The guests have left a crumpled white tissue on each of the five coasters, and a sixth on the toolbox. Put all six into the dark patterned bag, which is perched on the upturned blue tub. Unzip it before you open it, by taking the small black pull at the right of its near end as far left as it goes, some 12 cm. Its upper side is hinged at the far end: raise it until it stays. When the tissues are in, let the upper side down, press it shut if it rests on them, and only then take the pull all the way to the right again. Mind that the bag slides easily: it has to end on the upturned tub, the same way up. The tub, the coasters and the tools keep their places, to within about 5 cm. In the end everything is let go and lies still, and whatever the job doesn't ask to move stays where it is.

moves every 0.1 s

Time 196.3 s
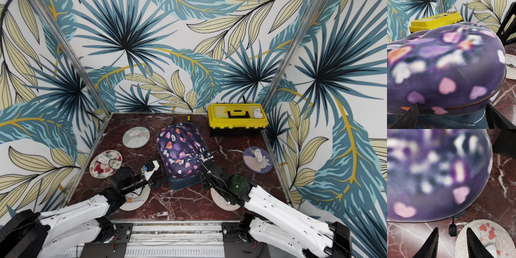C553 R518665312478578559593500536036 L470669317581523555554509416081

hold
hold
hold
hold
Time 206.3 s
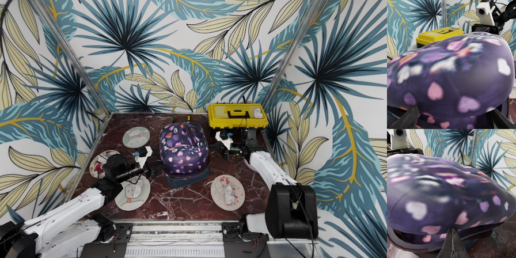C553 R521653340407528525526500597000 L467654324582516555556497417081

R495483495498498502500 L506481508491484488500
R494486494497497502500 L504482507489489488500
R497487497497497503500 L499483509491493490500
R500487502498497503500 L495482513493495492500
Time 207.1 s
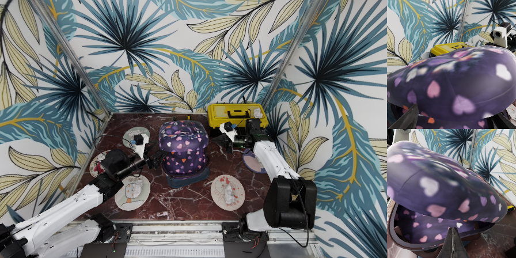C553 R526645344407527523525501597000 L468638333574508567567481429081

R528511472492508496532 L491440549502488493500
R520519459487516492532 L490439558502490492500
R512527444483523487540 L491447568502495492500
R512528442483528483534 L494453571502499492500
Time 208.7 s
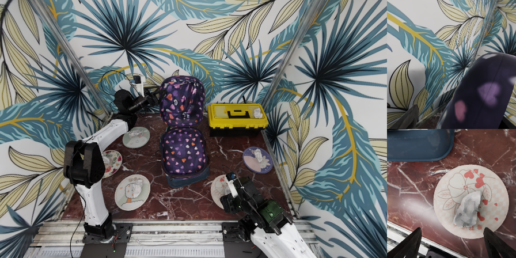C553 R544680289478589540594508533081 L461615398576484562556470423081

R525512498499522492500 L456496474503501500500
R519508502501516495500 L460487475506501499500
R514505504502511496500 L475485478506502499500
R511504504502508497500 L487489481505503500500
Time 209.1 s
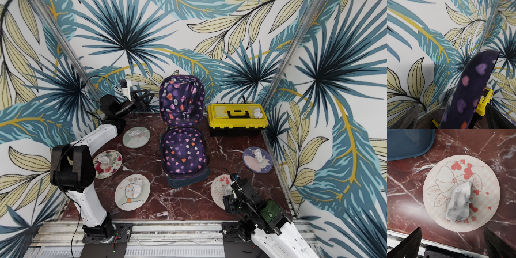C553 R548682288486591539597505523081 L448616394575482564558471424081

R509504504503507497500 L496492486503504500500
R508504504503506497500 L499492489502503500500
R507503504503505498500 L499492491
R504501504502502499500 L498493492
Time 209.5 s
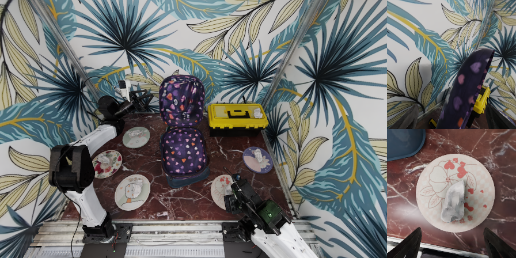C553 R550683288490591541598503518081 L448616393577482561556472422081

R501499503 L498493493
R499499502 L498493493
R498499502 L498493494
L499495496
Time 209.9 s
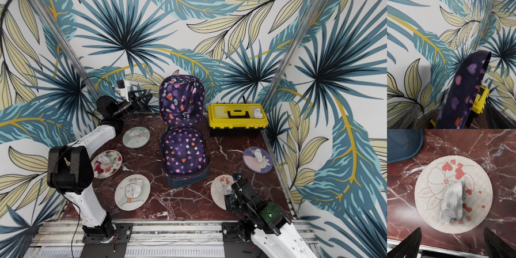C553 R550683289491590542599502516081 L447614391577481561555472421081

L500498498
hold
L500503501
L500502501
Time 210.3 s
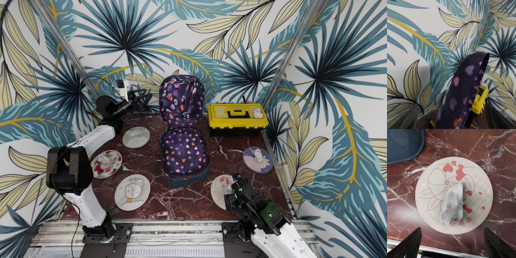C553 R550683289491590542599502517081 L447613391577481561555473421081

hold
L500502501
L500502501
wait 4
R499510503499500500500 L493512500498500504500
R499520506497500499500 L486523500496500508500
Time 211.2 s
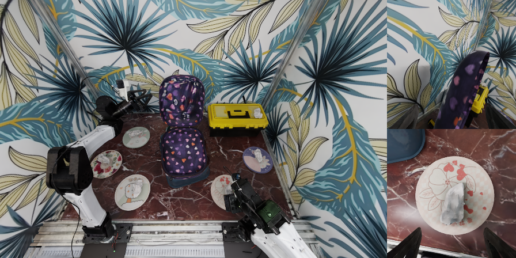C553 R550684289491591541598502517081 L446615391577482561555473421081

R498529508495500498500 L472545499493500517500
R497530510495499499500 L463559498491500524500
R495525511498499500500 L458569495490501529500
R495520512500499501500 L459574492490503532500
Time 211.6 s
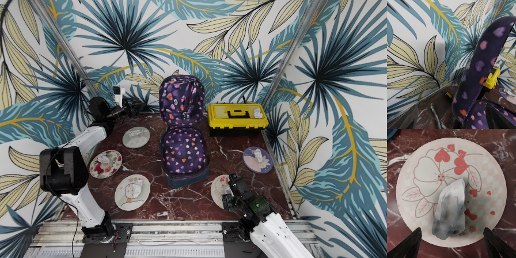C553 R550695290494594533599500516081 L432632391576505565564477427081

R495514511501498501495 L461577490489505532500
R495511509501499501495 L461576491490506533500
R497507507501499501491 L460581492489506533500
R497505505501500501493 L458593492485505532500
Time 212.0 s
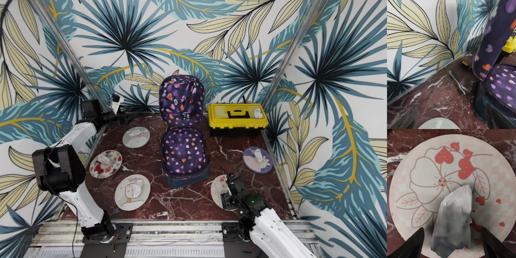C553 R549698292494594532598500517073 L418649390571533563568492427081

R498503504501500501489 L457599490483504532500
R499503502501500500492 L456596489483504532500
R500503501500500500488 L460582490486504530500
R501503500500500500491 L464570491488504527500
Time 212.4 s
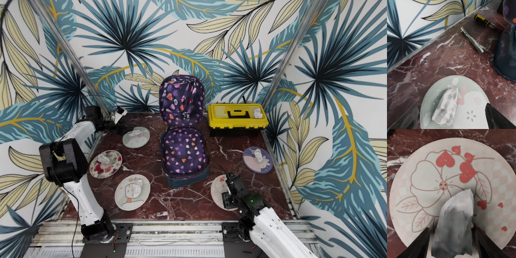C553 R549699293493594533598501517058 L404675388557561555569501427081

R501502500500500500478 L474551493491504520500
R501502499500500500482 L481538495493504515500
R500501499500500500490 L489524497495503509500
R501501499500500500492 L495516498496502505500
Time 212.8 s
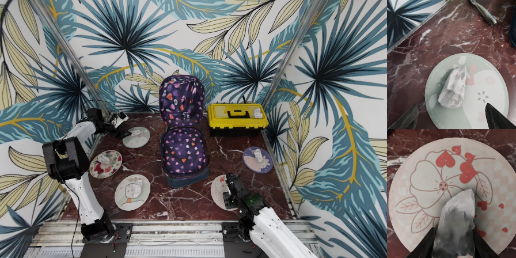C553 R549699293493594533598501518045 L398683387549571551567507426081

R501492499500500500493 L498513499497502502500
R500483499500500500493 L499512499497502501500
R500478499 L500511499497502500500
R500475501 L500511499497502500500
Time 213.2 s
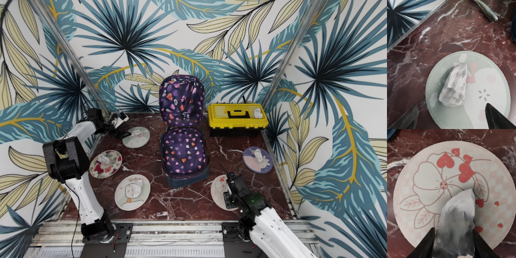C553 R549696293493594533598501518045 L398684387548572550566508425081

R500482500 L500510499
R501489499 L500507499
R501493498 L500503499
R500493500
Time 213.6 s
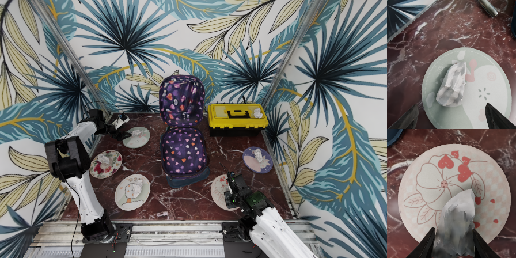C553 R549695293494595532598501518045 L398687386549573548565506424081

R499492501
R499492502
R499493502
R500496502
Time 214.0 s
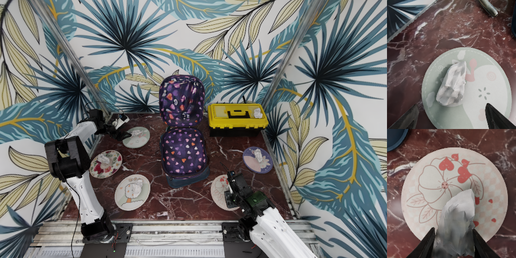C553 R549693293493594533598501518045 L398687386549573548565506424081

hold
hold
hold
R496488503 L502507504499505500500
R492476506500498499490 L503516507497511501500
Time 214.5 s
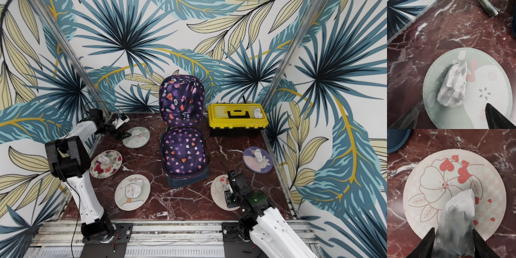C553 R548691294493594533598501518045 L397686388549573547564507423081

R484454513500496499490 L506526508495513501500
R480440516499496497490 L511535502492513499500
R475435520498496497490 L516534495490510498500
R472438521497496496490 L518528495492507497500
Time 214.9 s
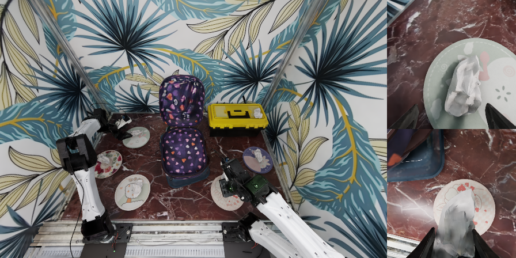C553 R538669301489593535597502526045 L396696391551577539557504418081

R466452526498496496490 L517519495494504497500
R460461530500496496490 L517514497496503497500
R452475537501496497490 L515510499497503498490
R448481542503496499490 L513510500497502498490
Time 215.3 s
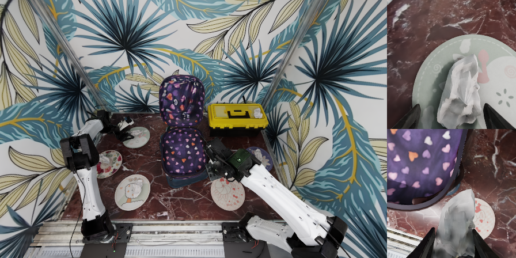C553 R523655313488594533594500534045 L398699391552577536555501417074

R444494547504497500490 L511508499497502498487
R441503549505496500490 L511508498497502498492
R451523541503496499490 L510507497497502498488
R462538533501496497490 L510507497497502498491
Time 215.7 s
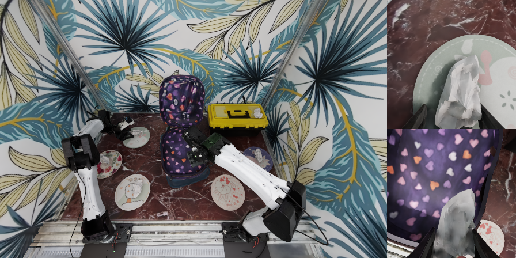C553 R505658326488594533592499538045 L398700392553577536555501417058

R480549519498497495490 L510506497498502498478
R489553511496497494490 L511506497498502498482
R496546504497497495490 L511506497498502498490
R498537502497498496504 L511506496498502498491
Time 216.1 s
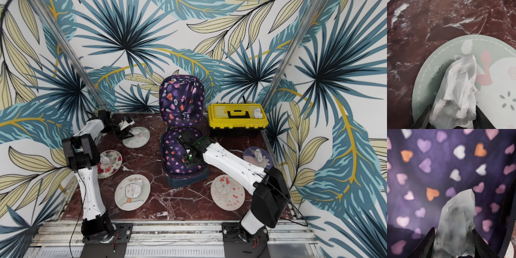C553 R502671329492595529592496540045 L399700392553577535555501416047

R498523502499498497490 L510497496498501498492
R498515502500498498493 L507487497498501498492
R500513500499499498493 L504482497
R501512499499499498493 L502477498
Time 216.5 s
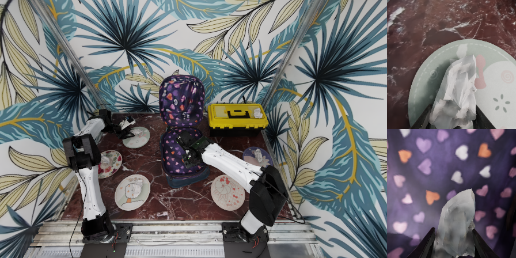C553 R501672330491595529591496540045 L400698391553578533554499416047

R502513498499499497490 L502483498
R502513498499499497490 L502488497
R502511498499499497490 L502490499
R501507499 L501490500
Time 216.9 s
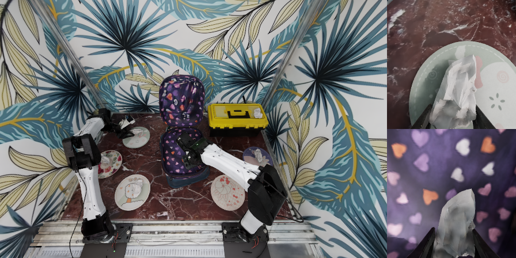C553 R501675330493596528591495541045 L401697391554578532554498416047

R501503500 L501489501
L501489502
R501500500500500500504 L501489502
L500490502
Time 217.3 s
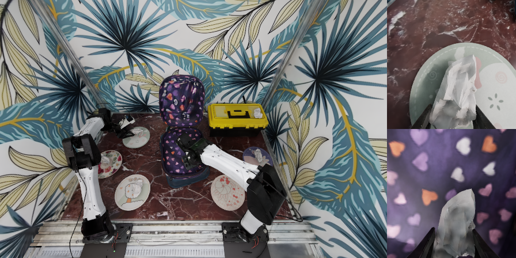C553 R502676330493596528591494541045 L401696391555577532554497416047

R500499500500500500490 L500492501
L500493501
L499493501
L499493501
L499494501
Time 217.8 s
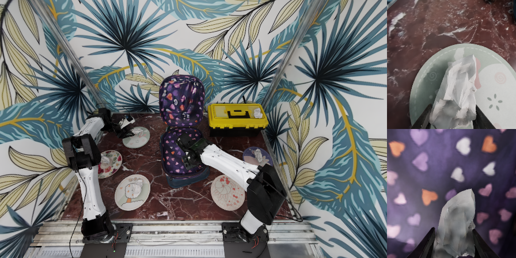C553 R502676330493596528591494541045 L401696391555577532554497416047

L500494501
L499495501
L500498500
hold
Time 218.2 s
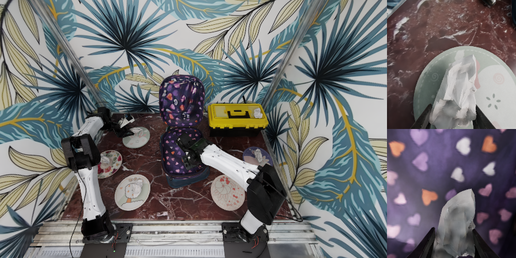C553 R502676330493596528591494541045 L401694391555577533554499416047

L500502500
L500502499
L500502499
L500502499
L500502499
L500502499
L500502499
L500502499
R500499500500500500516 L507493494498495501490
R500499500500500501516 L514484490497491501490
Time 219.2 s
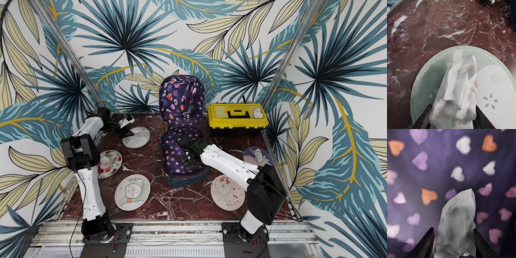C553 R502676330494596528591494541054 L402694389555577532555496417047

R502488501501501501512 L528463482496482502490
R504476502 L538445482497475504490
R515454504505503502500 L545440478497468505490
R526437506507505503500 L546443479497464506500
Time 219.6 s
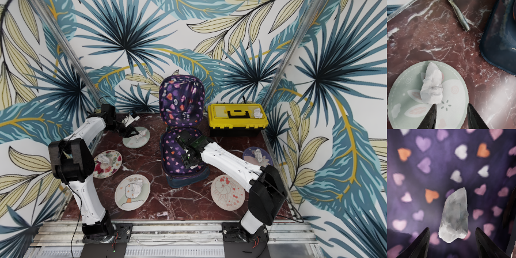C553 R502669330493595529591494541060 L418676378547580538570493429036

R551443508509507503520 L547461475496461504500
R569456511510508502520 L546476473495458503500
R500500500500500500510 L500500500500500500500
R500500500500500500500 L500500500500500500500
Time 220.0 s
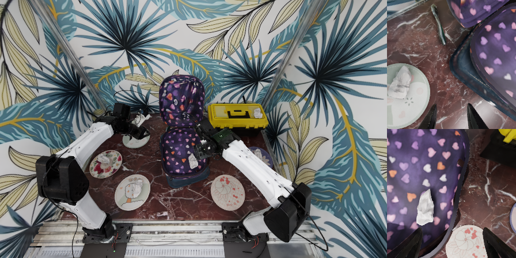C553 R514656334492592538594494534079 L435665369540581543581491442036

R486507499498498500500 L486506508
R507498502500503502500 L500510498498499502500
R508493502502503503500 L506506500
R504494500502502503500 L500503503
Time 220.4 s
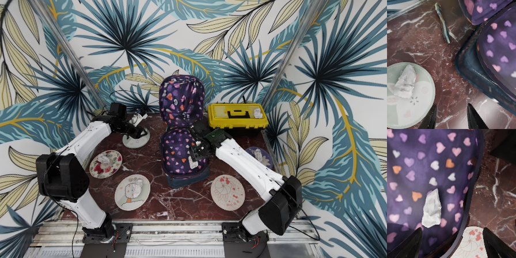C553 R512658334493593536593494535079 L433666369540581542581490442036

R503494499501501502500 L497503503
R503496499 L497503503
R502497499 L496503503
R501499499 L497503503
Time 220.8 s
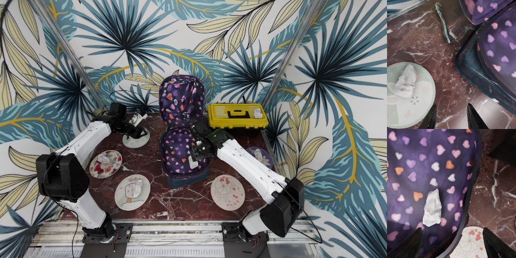C553 R513657334492592538594494535079 L433666369540582542581491442036

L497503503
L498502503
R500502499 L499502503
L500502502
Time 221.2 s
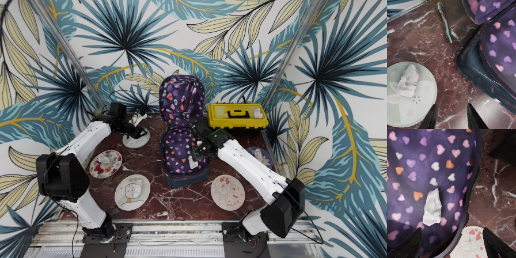C553 R513657334491592537594495535079 L432667369538582543581492442036

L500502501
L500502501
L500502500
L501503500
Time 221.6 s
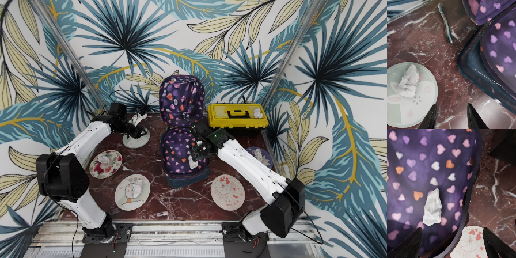C553 R513657333491592537594495535079 L432666370538582543581492442036

R512502502499502500500 L494507505500501501512
R524504503498503500500 L488512509501502502512
R547506506496504500500 L474524520502505505538
R562506507495503500500 L460532530503507507532
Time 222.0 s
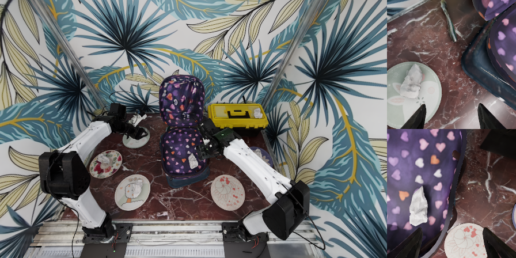C553 R524659335494594535596496527079 L428671372537583542581494442070

R571508508494502500500 L453535536505509508520
R572510506493501499500 L454530538507511508505
R569514505491499499500 L465520533508512507500
R567518505491497500500 L473514529508512506500
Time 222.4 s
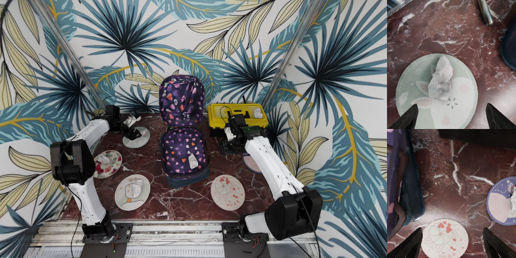C553 R551661339498595530599497516079 L413683382532585542578502438082

R566524507496497501500 L483507521506511504500
R565530510500497501500 L489504515505509502500
R563534514512497502500 L495501509503507500500
R562533521523497502500 L498499504502505499500
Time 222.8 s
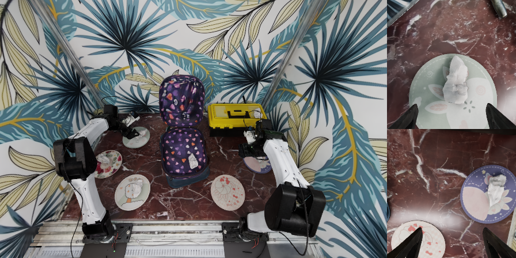C553 R575671339498596530600500508079 L409686386531585544574507433082

R561532527531498501500 L500499503502504499500
R561523535537498499500 L500499503501503498500
R554512541538497498500 L500499502501502498500
R547508542535496497500 L500499502
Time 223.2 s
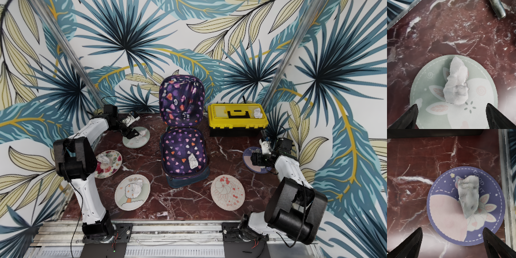C553 R595684341499585553600501499079 L409685386532584544573508432082

R533504537528495497500 L500499502
R521502530521494497500 L500500502
R510495523515494497500
R504494518510494497500
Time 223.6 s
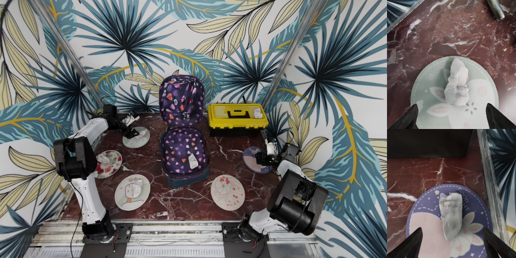C553 R602686347500574567600500501079 L409685387533583544572507431082

R501496512506496498500
R499500507503496499500
R498502505502497500500
R498503505502497500500
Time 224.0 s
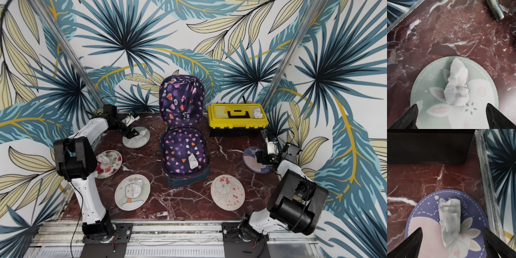C553 R603685348500572570600498502079 L409685387534583544572507431082

R498503504
R499503502
R499502501
hold
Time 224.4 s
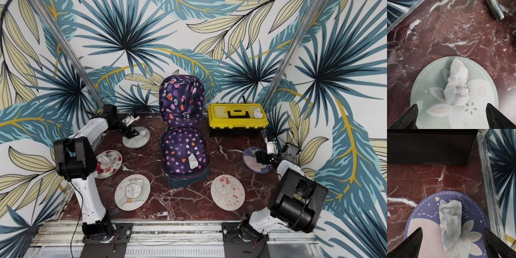C553 R603685349498571571600498504079 L409685387534583544572507431082

hold
hold
hold
R499510503497500501500 L502510499497502500500
R498519508495499501500 L504520499495504500500
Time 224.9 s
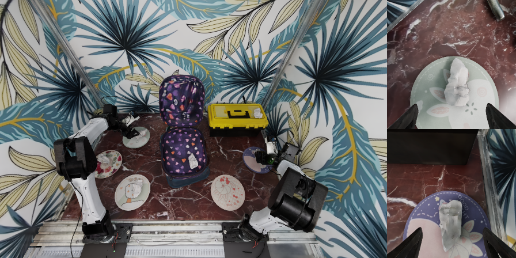C553 R602687349498572570600499504079 L409686387534584543572507431082

R499526511494499501500 L506529499493505499500
R500524515495499500500 L508534498492505499500
R504515518497500498500 L510529498493504499500
R508509519499501497500 L511523500495503499500
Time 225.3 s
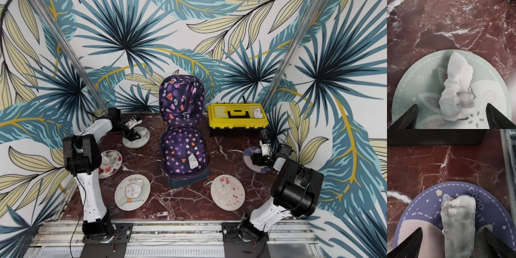C553 R600698351492577563600504507079 L409697388535587536570501429082

R508505516499502497500 L511515501497503500494
R508504513499502497500 L509511502498502500494
R506503510499503498491 L509508501498502500491
R505504507498503499491 L510507499498502500494
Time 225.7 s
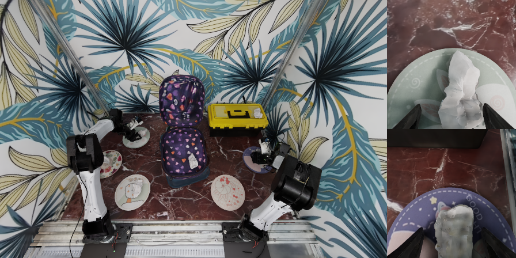C553 R601700355494577564600502507073 L409700389535587534570499429073

R503505505498503500488 L509505498498502500489
R501505503497502500492 L509505498498502500491
R500505502497502501488 L508504498499502500487
R500505501497502501491 L508504498499501500491
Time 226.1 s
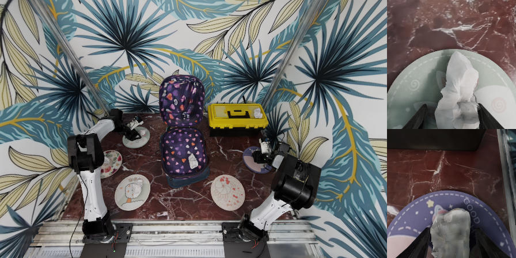C553 R602700356495576565600501507058 L409701389535587534570499429058

R499505500497502501478 L508504497499501500478
R499505499496502501482 L508504497498501500482
R500505499496502501490 L508504497498501500491
R500505498496502501493 L508504497498501500494
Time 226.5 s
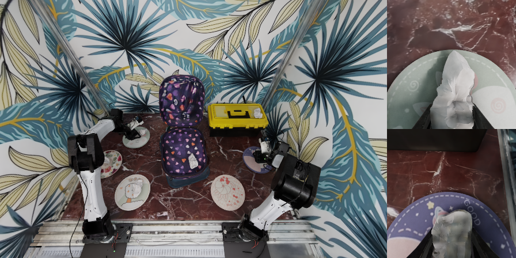C553 R602700356495577564600501506044 L410701389536587534570499428045

R500505498497502501494 L507504497499501500494
R500505497497501501494 L504504497499501500494
R500504497498501501504 L501504497499500500504
R500504497 L499504497
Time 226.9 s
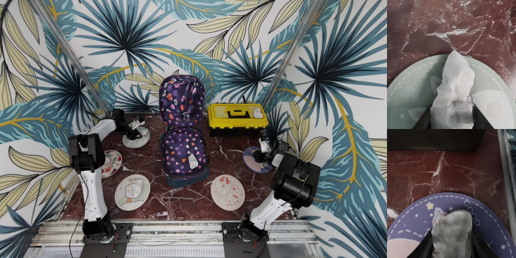C553 R602700356495577563600502506044 L412701389536587533569499427044

R500495497 L499495497
R499486497 L499486497
R499481497 L499481498
R500477497 L499476499
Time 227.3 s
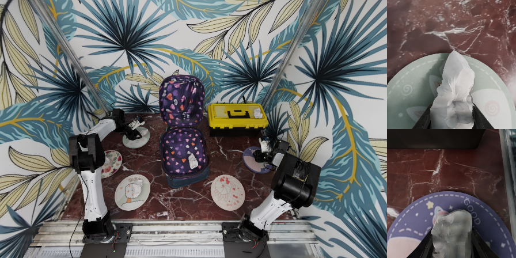C553 R602700356495579561600503505044 L412700388536588531569498427044

R500478498 L499476501
R501478501503500499500 L499479503
R502478504505500498500 L499481503
R503478506505499497500 L498481504503500501500
